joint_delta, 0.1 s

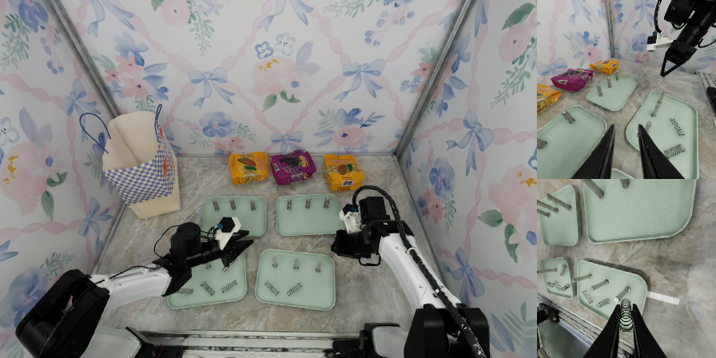R joints -1 71 49 -49 -23 5, 258 -244 115, 29 39 -87, 1 -91 -41, 17. L joints -33 84 29 38 30 9, 284 21 152, 42 -87 -26, -90 -44 1, 30. Camera -103 -56 878, 64 1 -76, -3 -100 -3

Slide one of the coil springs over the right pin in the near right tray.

R509489467530501551483 L500500500500500500501
